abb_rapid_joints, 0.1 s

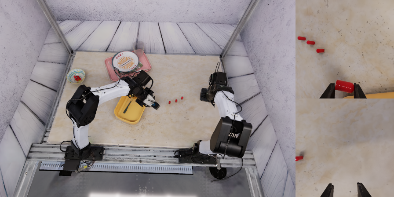R joints -11 80 55 -40 0 -1, 316 -367 121, 41 -8 -91, -18 -98 0, 29. L joints -44 113 82 -36 26 87, 278 -57 94, -3 -56 -83, -71 60 -37, 23. Camera -165 -37 951, 48 1 -87, 3 -100 1
T_ROB_R: MoveAbsJ [-10.8,80.1,54.7,-40.3,0.5,-1.2], vmax, fine, tool0;
T_ROB_R: g_MoveTo 29.4;
T_ROB_L: MoveAbsJ [-43.6,112.9,81.6,-35.5,25.9,86.6], vmax, fine, tool0;
T_ROB_L: g_MoveTo 22.8;

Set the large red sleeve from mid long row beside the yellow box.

T_ROB_R: g_MoveTo 29.9;
T_ROB_L: MoveAbsJ [-51.5,106.8,71.5,-12.6,25.6,96.5], vmax, fine, tool0;
T_ROB_L: g_MoveTo 18.2;
